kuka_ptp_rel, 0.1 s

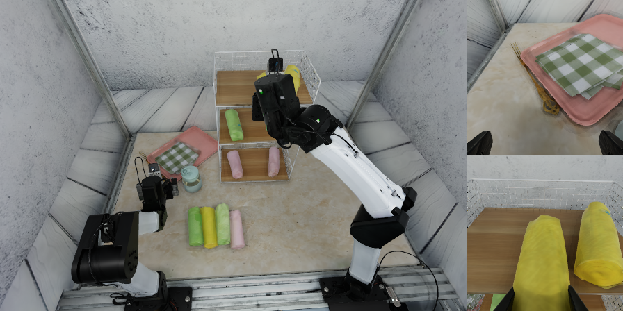R joints 48 108 135 -51 47 17, 409 -46 454, 96 -3 -29, -3 -100 1, 41. L joints 1 89 26 36 -11 1, 393 348 85, 87 21 -44, 19 -98 -10, 93. Camera -117 77 830, 64 -3 -76, -6 -100 0

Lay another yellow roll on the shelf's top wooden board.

R: PTP_REL {A1 -0.58, A2 1.42, A3 1.97, A4 -0.57, A5 -0.39, A6 -0.11}
R: GRIP(0.0)
